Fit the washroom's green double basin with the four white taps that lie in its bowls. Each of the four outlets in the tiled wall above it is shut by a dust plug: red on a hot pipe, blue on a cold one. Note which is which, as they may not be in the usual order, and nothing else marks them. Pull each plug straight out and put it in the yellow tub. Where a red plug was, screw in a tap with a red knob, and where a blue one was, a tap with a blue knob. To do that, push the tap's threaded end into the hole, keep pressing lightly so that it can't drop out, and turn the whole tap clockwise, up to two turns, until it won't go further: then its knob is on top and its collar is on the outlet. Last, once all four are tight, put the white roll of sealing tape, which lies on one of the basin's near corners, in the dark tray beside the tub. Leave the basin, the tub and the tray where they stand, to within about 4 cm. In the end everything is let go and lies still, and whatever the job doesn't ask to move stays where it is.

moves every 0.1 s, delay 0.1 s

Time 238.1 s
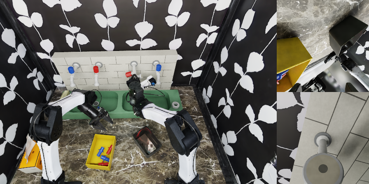C548 R493647415499502600531595499018 L459695354570565469571442540056

R498503501499499499540
R500502501499500500540
R506498500500503500540
R507495499501504501534
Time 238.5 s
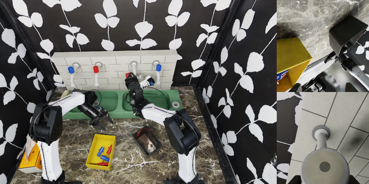C548 R490649415494503600532595499070 L459695354570565469571442540056

R507495499501504501515
R506495499501504501500
R506495499501504501500
R505495499501503501500
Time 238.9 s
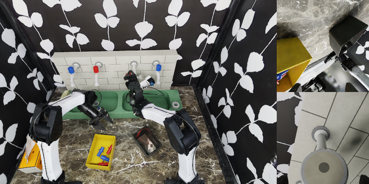C548 R491649415495503600532595499094 L459695354570565469571442540056

R510494499501504493500
R513492499502504487500
R512492498502504487500
R510492498502502467500
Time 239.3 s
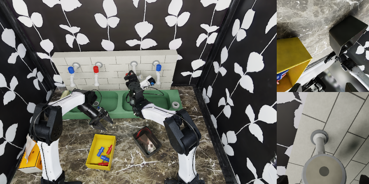C548 R492649415499503600538592498094 L459695354570565469571442540056

R507492497502501448500
R505492497501501432500
R504493496501500423500
R504492496501500419500
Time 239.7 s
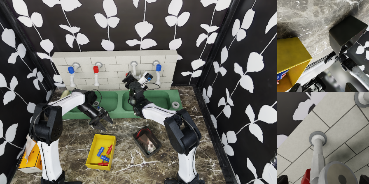C548 R493650416500502600576565499094 L459695354570565469571442540056

R503492496501500417500
R503493496501500416500
R503492496501500415500
R503492496501500415500
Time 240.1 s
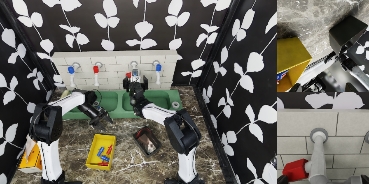C548 R492652416498500600599490502094 L459695354570565469571442540056

R503492496501500415500
R500494498501499435500
R497495499501498456500
R494495500501497473500
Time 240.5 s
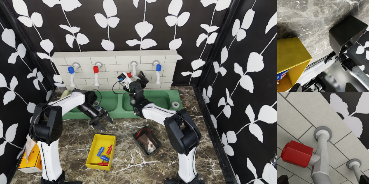C548 R493654416497501600566425503094 L459695354570565469571442540056

R492496501501497481500
R491496502501497487500
R492497502501497469481
R493500501501497450481
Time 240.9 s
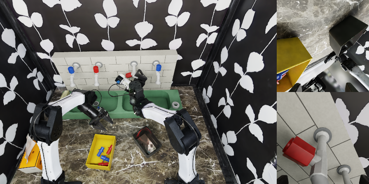C548 R494653416496500600548412502090 L459695354570565469571442540056

R494503501500497433467
R494504501500498425476
R496503501500498444471
R497503501500498465483
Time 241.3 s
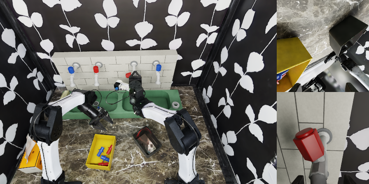C548 R495652416495501600491400501050 L459695354570565469571442540056

R497503501500497482460
R497503501500497491463
R496503500500497496480
R495503500500497499481
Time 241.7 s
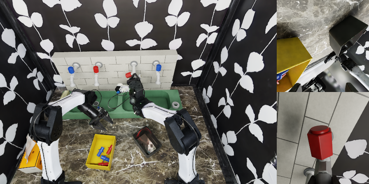C548 R496652416495502600470405500021 L459695354570565469571442540056

R495503500500497500481
R495503500499497523490
R495503500499497545490
R495502500499497565490
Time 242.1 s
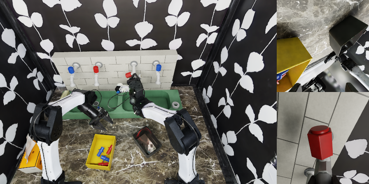C548 R496652416495502600476403501021 L459695354570565469571442540056

R495502500499497576490
R496501500499498579490
R496500500500498580490
R496499500500499578490
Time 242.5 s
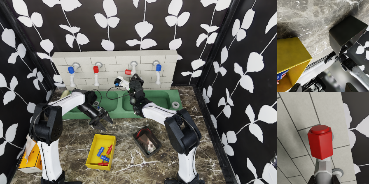C548 R494653416495502600540408504021 L459695354570565469571442540056

R497498501500499575490
R498498501500500570490
R499497501500500567490
R499496501500501564490
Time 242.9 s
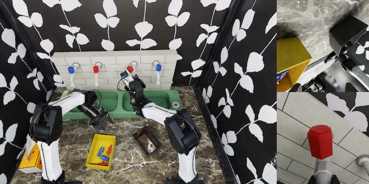C548 R491653416495502600588452506021 L459695354570565469571442540056

R500496501500501562490
R501496501500501561490
R501496501500502561490
R501495501501502551490
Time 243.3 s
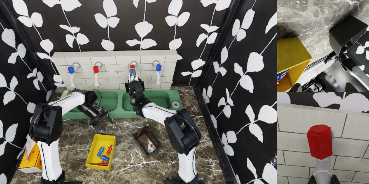C548 R490652416494502600600495506021 L459695354570565469571442540056

R501494500501502541490
R503494501502503533490
R503494501502503529490
R503494501502503527490
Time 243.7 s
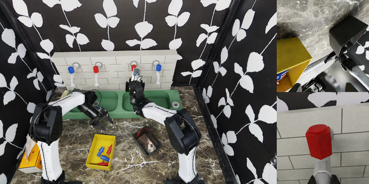C548 R490652416494503600599512506021 L459695354570565469571442540056

R503494501502503527490
R503494501502503526490
R503494501502503526490
R503494501502503526490
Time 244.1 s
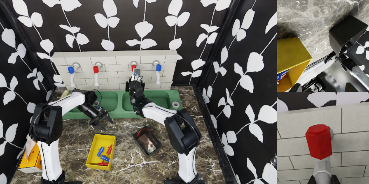C548 R490652416494503600599513506021 L459695354570565469571442540056

R503494501502503526490
R503494501502503526490
R503494501502503526490
R503493501502503526490
R503494501502503514537
R503493501503503503537
R503493501503503501528
R503494501503502499500
